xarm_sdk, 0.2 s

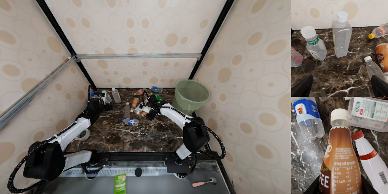R 301 -91 114, 17 33 -93, 90 -43 1, 56. L 396 264 178, 86 -9 -50, -11 -99 0, 94. Camera -59 -59 799, 64 -1 -77, -1 -100 1
right.set_servo_cartesian([301.3, -91.4, 113.5, 179.6, -22.0, 64.5])
right.set_gripper_position(503)
left.set_servo_cartesian([395.9, 264.4, 177.8, -179.7, -59.7, -6.3])
left.set_gripper_position(842)

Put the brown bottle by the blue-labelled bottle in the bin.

right.set_servo_cartesian([305.5, -132.0, 161.3, 177.4, -19.1, 61.3])
right.set_gripper_position(139)
left.set_servo_cartesian([395.7, 264.5, 177.6, -179.6, -59.7, -6.4])
left.set_gripper_position(850)
